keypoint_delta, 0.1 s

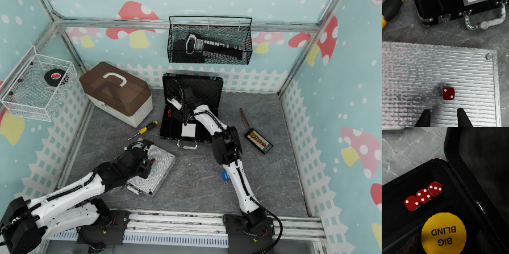R -47 902 658, -39 81 44, 62 -12 78, 59. L -176 840 337, 28 79 55, 91 -3 -42, 26. Camera 945, 1 85 53, 100 -2 0

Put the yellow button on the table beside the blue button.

R494506500504499504498500498 L506482506506483515515485511
